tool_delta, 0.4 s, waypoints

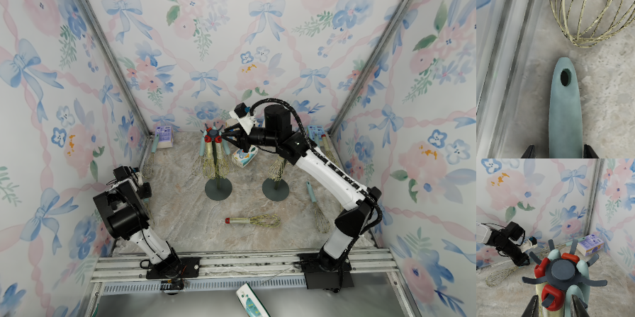R -26 491 474, -92 24 32, 34 3 94, 25. L -436 891 443, -12 92 37, 95 -1 32, 40. Camera 913, 2 80 60, 100 -3 0

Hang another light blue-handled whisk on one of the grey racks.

R510513491497502499501 L504503506500502499499
